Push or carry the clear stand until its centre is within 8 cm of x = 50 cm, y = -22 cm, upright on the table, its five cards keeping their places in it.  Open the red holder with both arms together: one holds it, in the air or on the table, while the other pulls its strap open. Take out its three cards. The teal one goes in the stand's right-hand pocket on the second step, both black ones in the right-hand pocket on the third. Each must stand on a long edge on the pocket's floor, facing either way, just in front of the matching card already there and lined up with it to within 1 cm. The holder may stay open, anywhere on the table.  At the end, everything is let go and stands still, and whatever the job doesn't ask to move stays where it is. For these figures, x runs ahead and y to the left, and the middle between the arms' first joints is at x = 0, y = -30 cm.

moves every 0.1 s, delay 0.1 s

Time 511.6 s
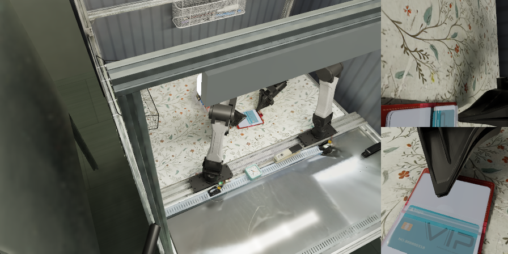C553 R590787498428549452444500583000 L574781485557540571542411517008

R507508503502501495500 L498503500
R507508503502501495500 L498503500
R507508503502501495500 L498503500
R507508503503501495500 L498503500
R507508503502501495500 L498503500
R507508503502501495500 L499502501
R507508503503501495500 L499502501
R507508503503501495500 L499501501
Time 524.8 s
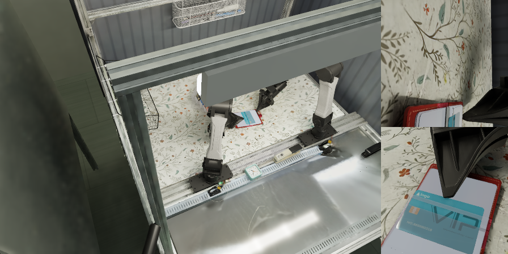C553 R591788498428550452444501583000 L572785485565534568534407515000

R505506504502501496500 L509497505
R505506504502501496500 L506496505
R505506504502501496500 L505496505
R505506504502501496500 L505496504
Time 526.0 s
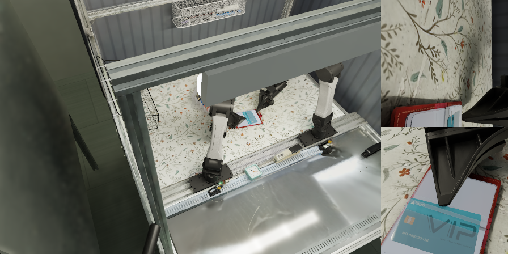C553 R591788498428550452444501583000 L575785486565534568533407515000

R505506504502501496500 L499497502
R505506504502501496500 L499497502
R505506504502501496500 L498497502
R505506504502501496500 L499497502
R505506503502501496500 L499497502
R505506504502501496500 L499497502
R505506504502501496500 L499497502
R505506504502501496500 L499498502
R505506504502501496500 L499498502
R505506504502501496500 L499498502
R505506504502501496500 L499498501
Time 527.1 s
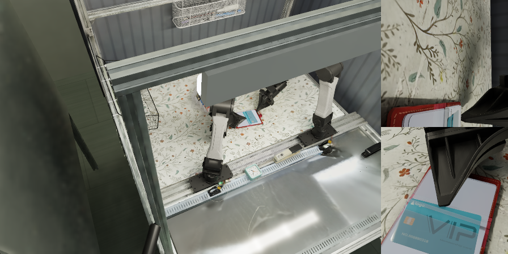C553 R591788498428550452444501583000 L575785486565534568533407515000

R505506504502501496500 L500498501
R505506504502501496500
R505506504502501496500
R505506504502501496500
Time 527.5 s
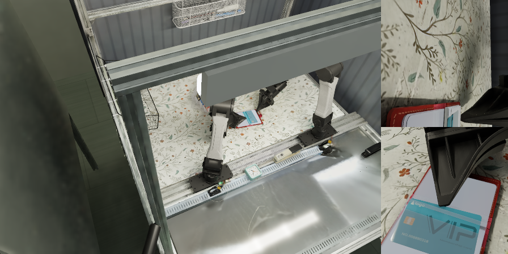C553 R591788498428550452444501583000 L575785486565534568533407515000

R505506504502501496500
R505506503502501496500
R505506504502501496500 L501499502501500499514
R505506504502501496500 L502499503501500499508
R505506504502501496500 L504499504501500500509
R505506504502501496500 L503506502
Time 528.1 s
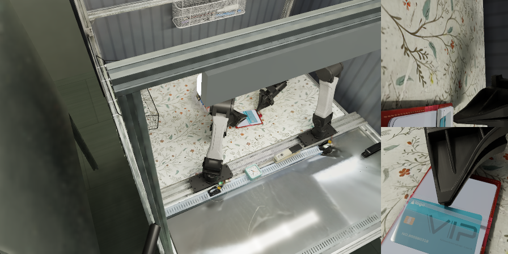C553 R591788498428550452445501583000 L576783487566531569532406512006

R503498506505501498500 L505506502498500501507
R501490508508501500500 L506508501497500501500
R497485506508501501500 L505509499496500501500
R493480504507501501500 L503511496495500501500
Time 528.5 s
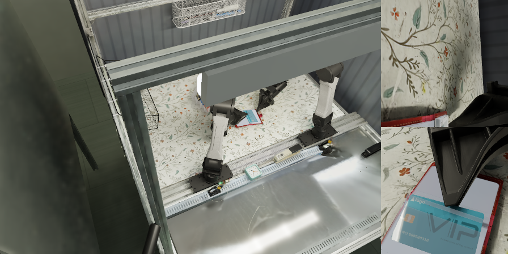C553 R592788498429553453444500583000 L577781490565529571532406509012

R487480496502501500500 L501514493494500501500
R482480491498501500500 L501514493494501501500
R481480490496500502500 L501514492494501501500
R482480492496500505500 L501514492494501501500
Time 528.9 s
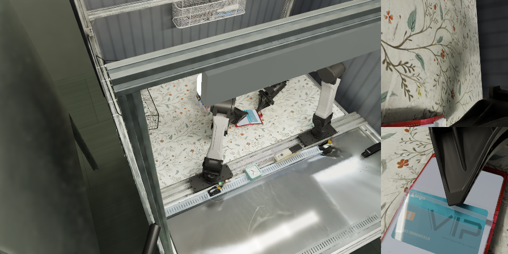C553 R591788498433559456446502584000 L577781490564529571532406509012

R484481494497499507500 L501512492494501500500
R486485495497499507500 L501510493495501500500
R488489495496498506500 L501508493495501500500
R489492495495498506500 L500507494496501500500
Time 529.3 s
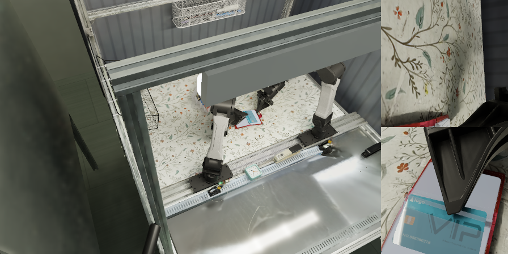C553 R591788496434560455447505585000 L577783489564531570532406511012

R490494494495498505500 L500506495497501500500
R490496494495498505500 L500505495
R491499493495498504500 L500505495
R492501493494498504500 L500505495
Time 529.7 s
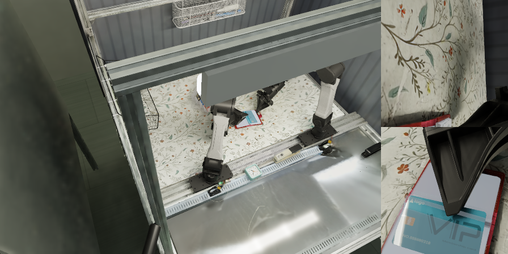C553 R590788496434560454447506585000 L577783489564531570532406512012

R492503492494498503500 L500505495
R492503492495498503500 L500505496
R492503492496498503500 L500504496
R493503492497498503500 L500504496
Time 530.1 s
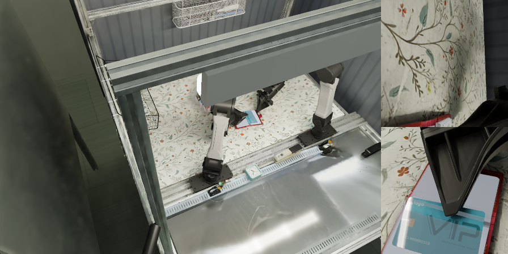C553 R590788496433558453448509585000 L577783489564531570532406512012

R493503493497497503500 L500504496
R493503492497497503500 L500504496
R493503492498497503500 L500504497
R493503493498497503500 L500504497
R493503493498497503500 L500504497
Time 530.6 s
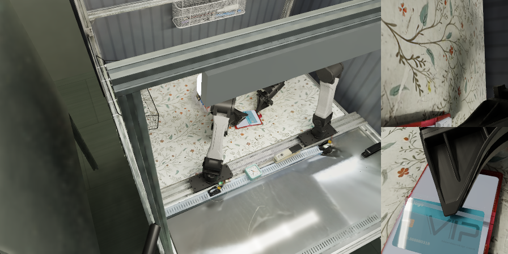C553 R590788496433558453448509585000 L577783489564531570532406513012

R493503493498497503500 L500504497
R493503493498497503500 L500504497
R493503493498497503500 L500504497
R493503493498497503500 L500504498
R493503493498497503500 L500504498
R493503493498497503500 L500504498
R493503493498497503500 L500504498
R493503493498497503500 L500504498
R493503493498497503500 L500504498
R493503493498497503500 L500503498
R497501496500497504500 L500504498
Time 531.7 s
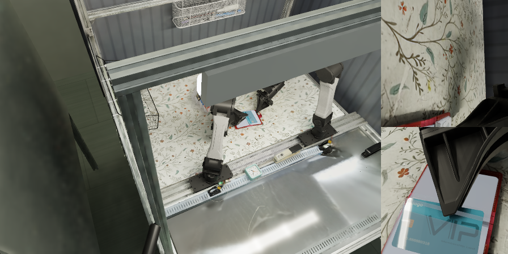C553 R590788496433557452448509585000 L577783489565531570532406512012

R501499498502497506500 L500503498
R503494501505497508500 L500503498
R504490503506498509500 L500503498
R502482505508498509500 L500504498
R499475506508499509500 L500503498
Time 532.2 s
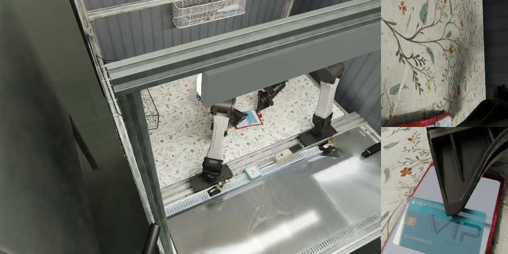C553 R591788496432556453445503583000 L577783489565531569531406512012

R492472505506500508500 L500503499
R484470505504500508500 L500503500
R478471504502499508500 L499503501
R476471504500499509500 L499503501
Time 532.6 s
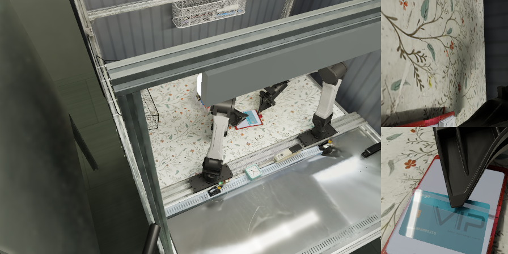C553 R593788495434560455446503584000 L577783488566531569531406513012

R473470505500499509500 L499503501
R471471505499500510500 L499502501
R471472504499499511500 L499502501
R471472504499499513500 L499502501
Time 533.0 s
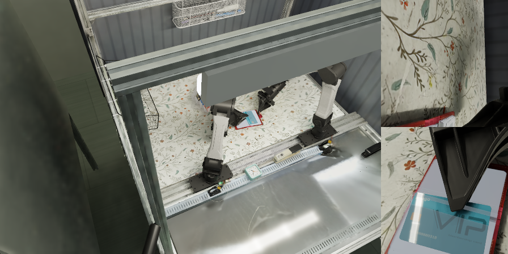C553 R592787495437563455448509585000 L577784488566531569531406513012

R472472504500498515500 L499502501
R472472504501497516500 L499502501
R472472504501497516500 L499502501
R472472504501497516500 L499502501
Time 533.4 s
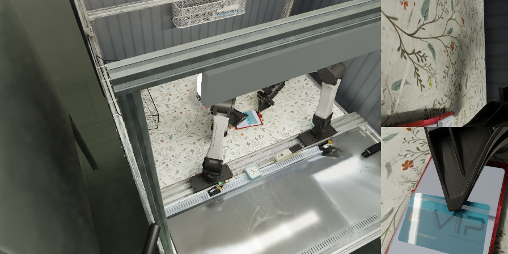C553 R592787495437563455449510585000 L577784488566531569532406513012

R472471504501497516500 L499502501
R472472504501496516500 L499502501
R475474503501496516500 L499502501
R489483501499499510500 L499502501
